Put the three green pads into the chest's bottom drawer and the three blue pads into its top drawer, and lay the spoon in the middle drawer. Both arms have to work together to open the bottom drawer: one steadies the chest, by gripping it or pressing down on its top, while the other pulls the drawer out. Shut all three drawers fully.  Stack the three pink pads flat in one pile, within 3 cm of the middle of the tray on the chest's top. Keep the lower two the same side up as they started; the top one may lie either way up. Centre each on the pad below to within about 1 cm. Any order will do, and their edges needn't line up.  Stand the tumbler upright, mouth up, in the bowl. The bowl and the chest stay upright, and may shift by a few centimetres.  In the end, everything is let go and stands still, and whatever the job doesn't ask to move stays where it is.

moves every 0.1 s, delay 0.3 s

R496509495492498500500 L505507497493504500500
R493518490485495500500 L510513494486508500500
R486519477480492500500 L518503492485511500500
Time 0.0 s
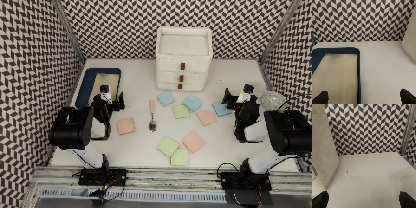C556 R590681394511508599599504488094 L439687397508518598600498492094

R481519467477489500500 L526489494488514501500
R483521470479491500500 L522490496491511501500
R479523467479490499500 L528495495493513502500
R475524463479489498500 L532499493493514502500
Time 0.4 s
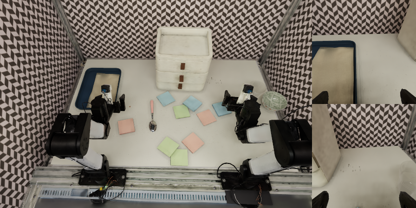C556 R589682390508517598600504491094 L441688395513527595599497487094

R475516462482489498500 L534494493496514503500
R473508461486489498500 L537488496499515503500
R473510461486489497500 L539490497500516503500
R476509467487490497500 L535495498499515503500
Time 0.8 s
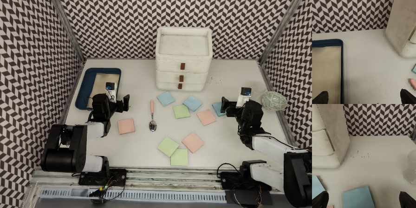C556 R581681380497531595600504502094 L450686393525535590597496475094

R477506468489490496500 L536502498498516503500
R475504470490490496500 L538507500497517504500
R478501475493492497500 L533508501497515503500
R478503476493492497500 L533510502497515504500
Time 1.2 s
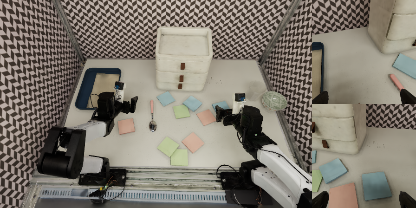C556 R572683370485540590599503515094 L461686391537537585592497461094

R478506476493492497500 L535511504497516504500
R480504479494493498500 L533509505498515504500
R479507479494492498500 L533510506497516504500
R479509479494492498500 L533510507497516504500
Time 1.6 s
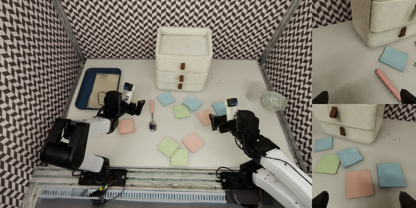C556 R563684362475546585596502527094 L470691391546543578587498450094

R478507481495492498500 L532510508497515504500
R478511480494492497500 L533512509496516504500
R478516479493493496500 L533513510496517505500
R480516481493493496500 L531512510496516505500
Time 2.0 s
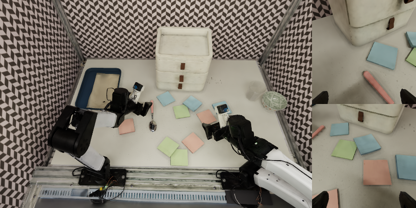C556 R553689354465555576591501541094 L480696393555550567578498438094

R481516481493493496500 L532512511496516505500
R483515484494494496500 L529511509496515505500
R483515484495494496500 L527511509496514505500
R486510488496496498500 L522510506497513504500
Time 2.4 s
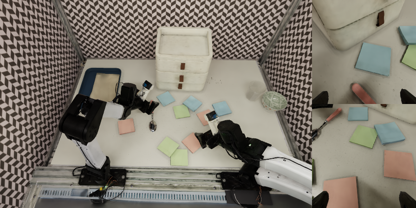C556 R546696347459563566586501552094 L489701396560556557569499428094

R488506494498497499500 L519510504497511503500
R490503498500498501500 L516510504497510503500
R490502499500498501500 L515508504498509502500
R491501498500498501500 L514506504499509502500
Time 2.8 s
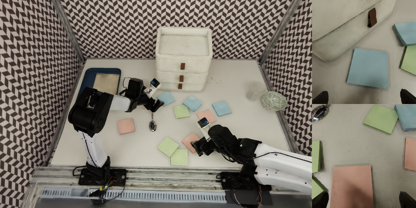C556 R541703341459572557581500559094 L496704400563560549562499421094

R491502497 L513505503499508501500
R492502497500498501500 L512504502499508501500
R492502498500498501500 L512504502499507501500
R493503498499498500500 L512504503499507501500
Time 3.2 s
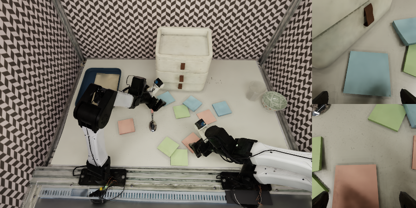C556 R540705340459573555580499560094 L498706402564562545558500418094

R494502498 L511503501499506500500
R495499498 L509502500499505500500
R495495499 L507501498499504499500
R495495500 L506500498499504499500
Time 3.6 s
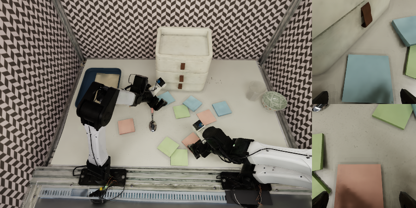C556 R539708339460575553579499562094 L501707404565564542555500416094

R495495500 L506500499499504499500
R495495500 L506500499500504499500
R495495500 L505500499500503499500
R496496500 L504501499
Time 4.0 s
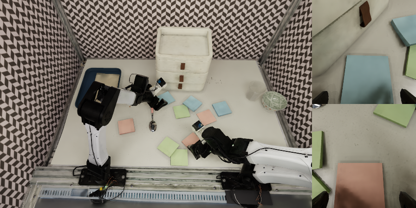C556 R538708339460575552579499562094 L501708403565564541554499416094

R497496501 L502500499
R498496501
R499497501
R499498501
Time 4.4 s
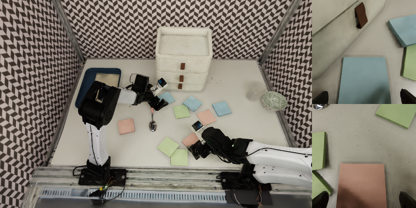C556 R538707339459575552578500563094 L502708403567564539551499414094

R499498501
hold
hold
hold
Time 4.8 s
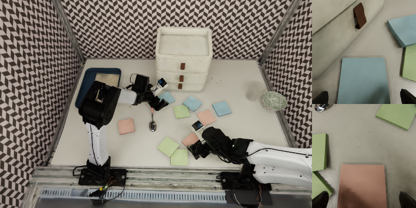C556 R537707339458574552578500563094 L502708403567564539551499414094

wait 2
L504505506
L507509510
L509511512
L508512509
L506510507
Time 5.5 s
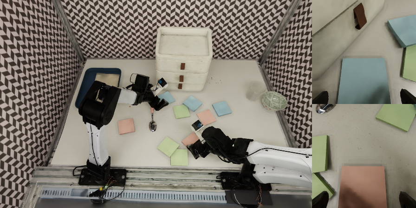C556 R537706339458574553578500563094 L503708404567564539551499414094

L505508507
L504506507503499499500
L503508506
L502510504
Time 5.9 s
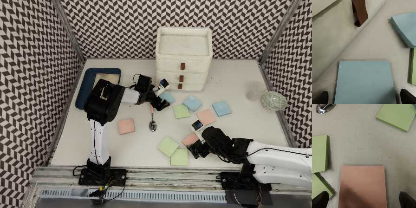C556 R537706339458574553578500563094 L505712405567565537550498413094

L501513502
L501514500498498501500
L500513499497498501500
L499513498497498502500
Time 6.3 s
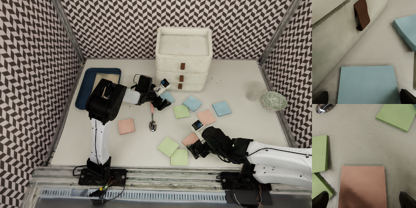C556 R537706339458574553578500563094 L506713407568562539550501413094

L498513497497498502500
L497513497497498502500
L497513497497498502500
L497513497497498502500
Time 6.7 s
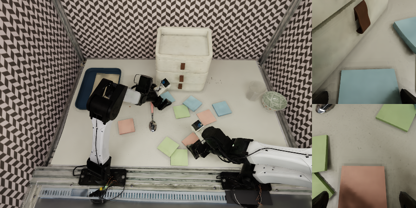C556 R537706339458574553578500563094 L507713407569561539549501413094

L496513497496498503500
L496513496496499503500
L496512495496499503500
L496512494496499503500
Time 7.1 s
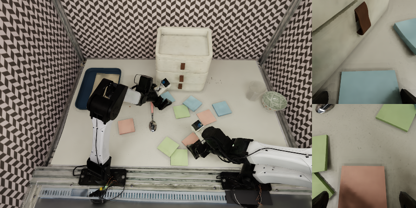C556 R537706339458574553578500563094 L507713408569560540550501413094

L495512494496499503500
L495512494496499503500
L496512494496499503500
L496512494496499503460
L496512494496499503460
L495512494496499503460
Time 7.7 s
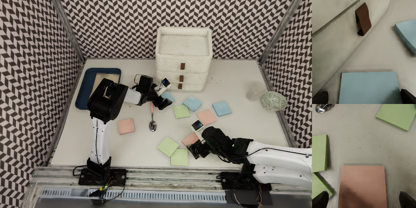C556 R537706339458574552578500563094 L508713408569560540550501413094

L494512494496499503460
L495511495496499503460
L495511495496499502460
L495494495496499502490
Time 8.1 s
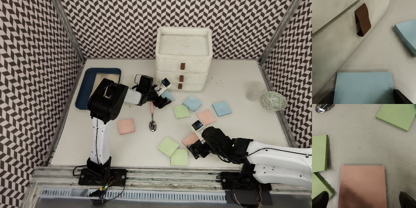C556 R537706339458574552578500563094 L508713408569560540550501413076

L495478495497499502490
L495479495497499502490
L496480495
L498481498
L500481500
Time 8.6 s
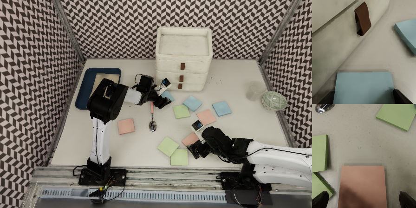C556 R537706339458574552578500563094 L507713408568562540550500414076

L500481500
L500481500
L501482501
L502484503502501498490
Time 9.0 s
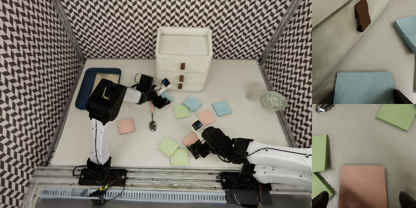C556 R537706339458574552578500563094 L506712407566564539551500414076

L503484505503501497490
L505485506504501497490
L505485507505501496490
L506485508505501496490
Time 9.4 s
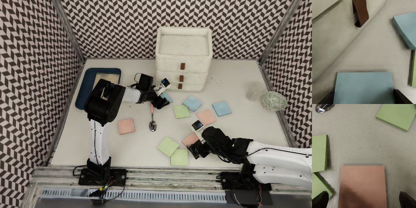C556 R537706339458574552578500563094 L505712405564567536551497414076

L506486508505501496490
L506486507505501496490
L505486508505501497490
L505487507505501497490
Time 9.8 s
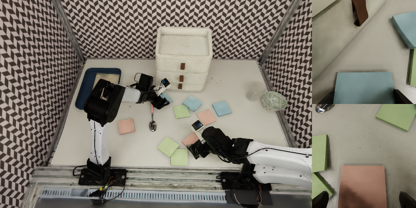C556 R537706339458574552578500563094 L505712404564568536552497414076

L504490506505501498490
L502494504503500499490
L500498502
L500501500
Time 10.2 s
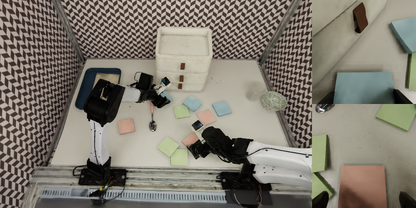C556 R537706339458574552578500563094 L506709406566565538551498414076

hold
R493505505501500501500 L487496493500498500490
R487510510502500502500 L474492487501495500490
R486508511502500503500 L474493486500495500490
R489506508503500504500 L467496483499493500490
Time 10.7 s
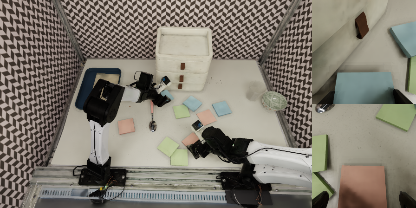C556 R537707339458574552578500563094 L507708406567564539551499414076

R492502507503500505500 L465501481498493501490
R496508505502500503500 L459505474496492501490
R501511501 L456502475496491501490
R503509499 L457499476496491501490
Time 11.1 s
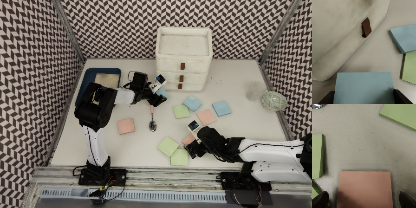C556 R534710341458575552578500563094 L500702403566561544554501416076

R503505499501499500500 L458500476496492501490
R503504499 L457507475495492501490
R504505498 L455515474494492501490
R504505498 L459520475494493502490
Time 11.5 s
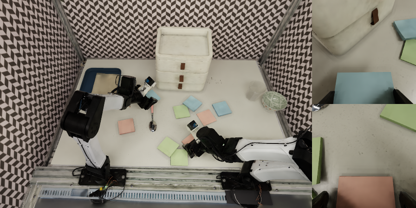C556 R533712342458574553578501562094 L485696398562560552563502422076

R504505498 L466529477494493502490
R504504498 L475533480495495502490
R502502499 L480535483496495502490
R502502499 L485527488498497502490
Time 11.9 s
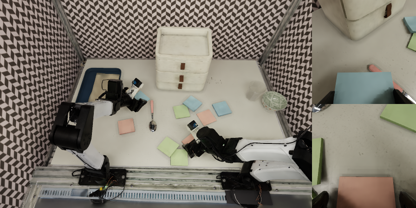C556 R533712342457574553578501562094 L471696394556559558571501430076

R502502499 L490525492498498502490
R502502499 L494525494497499502490
R502502499 L495528493496499502490
R502502499 L495530491495499502490
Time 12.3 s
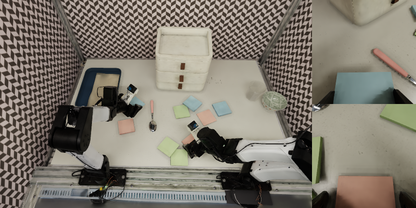C556 R533712342457573553578501563094 L467702390554560559574501432076

R502502498 L495530490494499502490
R502502498 L495529491495499502490
R502502499 L495528491495499502490
R502502499 L495528490494499502490
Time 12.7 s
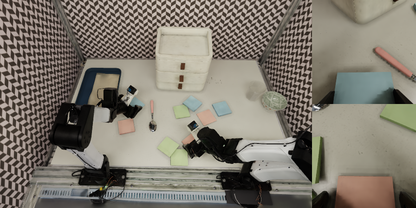C556 R534712342457573553578500563094 L467705391553560560574501433076

R501502499 L495524490494499502490
R501502499 L495521491495499502490
R501502499 L495520490495499502490
R501502499 L495521490494499502490
